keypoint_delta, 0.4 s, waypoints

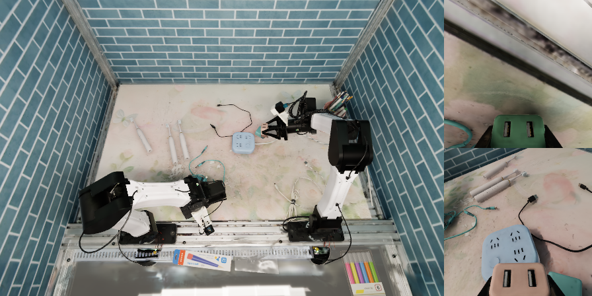R 191 833 561, -92 37 12, 23 26 94, 41. L -95 909 252, -9 98 15, -85 0 -53, 41. Camera 930, 1 87 49, 100 -1 0

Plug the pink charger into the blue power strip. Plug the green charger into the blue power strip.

R492511502499470530475438456 L500500500535500522466500478
